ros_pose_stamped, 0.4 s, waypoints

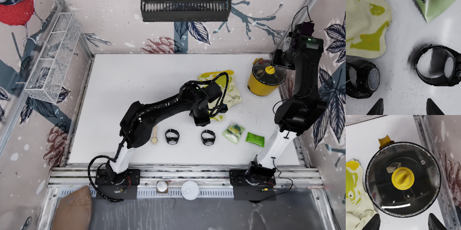R 469 -434 235, 46 -13 -88, -27 -96 0, 55. L 244 -85 101, 2 -23 -97, -99 -13 1, 47. Camera -154 45 931, 46 1 -89, 1 -100 -1
right_pose: {position: {x: 0.4692, y: -0.4335, z: 0.2347}, orientation: {x: 0.960, y: -0.130, z: 0.245, w: 0.036}}
right_gripper: {position: 0.0548}
left_pose: {position: {x: 0.2444, y: -0.0852, z: 0.1006}, orientation: {x: 0.747, y: -0.654, z: 0.084, w: 0.079}}
left_gripper: {position: 0.0475}

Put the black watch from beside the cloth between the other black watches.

right_pose: {position: {x: 0.4691, y: -0.4335, z: 0.2345}, orientation: {x: 0.960, y: -0.130, z: 0.246, w: 0.036}}
right_gripper: {position: 0.0553}
left_pose: {position: {x: 0.3008, y: -0.0641, z: 0.1033}, orientation: {x: 0.778, y: -0.617, z: 0.090, w: 0.074}}
left_gripper: {position: 0.0481}
